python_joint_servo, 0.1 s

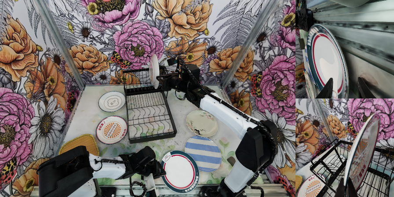R joints 27 103 92 -2 -21 8, 472 -7 326, 66 71 -25, 67 -71 -22, 5. L joints -62 87 24 14 25 104, 86 -12 28, -9 -72 -69, -11 69 -71, 40. Camera -65 57 794, 65 -1 -76, -1 -100 0
right.servo_j([0.463, 1.798, 1.598, -0.043, -0.360, 0.137])
right.gripper.move(0.005)
left.servo_j([-1.081, 1.516, 0.416, 0.243, 0.438, 1.819])
left.gripper.move(0.040)

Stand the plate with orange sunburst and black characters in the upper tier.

right.servo_j([0.468, 1.795, 1.588, -0.055, -0.351, 0.088])
right.gripper.move(0.000)
left.servo_j([-1.094, 1.569, 0.456, 0.293, 0.421, 1.803])
